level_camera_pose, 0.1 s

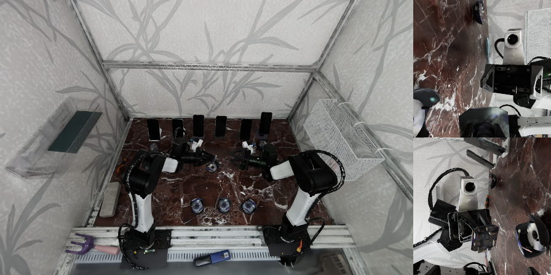R 152 739 470, -95 13 27, 14 99 2, 73. L 44 751 472, 96 23 15, 25 -97 -7, 19. Camera 854, 2 78 63, 100 -3 0
R538685367405513527514599502073 L511688368596523515525403493019

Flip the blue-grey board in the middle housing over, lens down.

R529682366401503515503600499072 L511687368599508515509400499007
